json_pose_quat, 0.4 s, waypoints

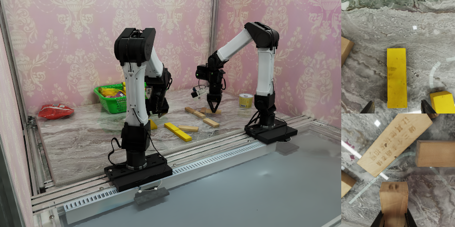R 252 -219 43, 0 0 -100, 70 -71 0, 24. L 286 99 59, 52 -8 -85, -16 -99 0, 49. Camera -706 584 492, 81 -47 -36, -50 -86 -1
{"right": {"position": [0.252, -0.219, 0.043], "rotation": [0.002, 0.925, 0.379, -0.001], "gripper": 0.024}, "left": {"position": [0.286, 0.099, 0.059], "rotation": [0.022, 0.959, -0.076, 0.271], "gripper": 0.049}}

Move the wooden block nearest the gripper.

{"right": {"position": [0.253, -0.223, 0.018], "rotation": [0.003, 0.925, 0.379, -0.002], "gripper": 0.012}, "left": {"position": [0.307, 0.094, 0.031], "rotation": [0.026, 0.957, -0.074, 0.279], "gripper": 0.050}}
